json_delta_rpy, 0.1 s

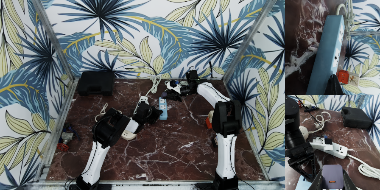R 477 -82 143, 5 91 -42, 99 1 13, 28. L 429 -63 38, 55 -76 -35, 21 -29 94, 0. Camera -112 78 890, 62 -3 -78, -1 -100 2

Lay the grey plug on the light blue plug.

{"right": {"position": {"x": 0.3, "y": 0.6, "z": 4.7}, "rotation": {"roll": 0.6, "pitch": -0.2, "yaw": 0.2}, "grip": 0.00}, "left": {"rotation": {"roll": 0.2, "pitch": 0.3, "yaw": 0.0}}}
